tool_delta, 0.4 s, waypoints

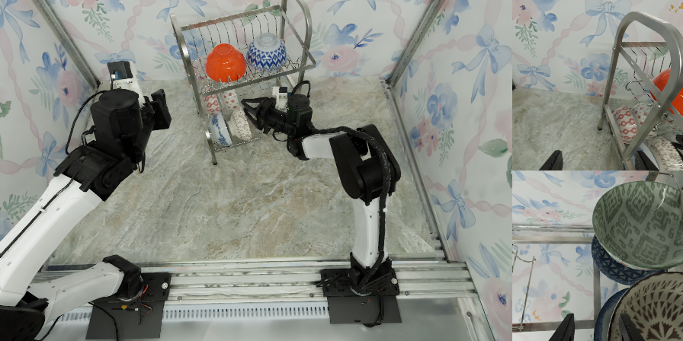R -26 677 594, -84 9 53, 10 99 -1, 35. L -234 488 458, -3 27 96, 99 -12 7, 53. Camera 836, 1 88 48, 100 -1 0

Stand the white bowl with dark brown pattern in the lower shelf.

R480469452490510494499 L500500500500500500501
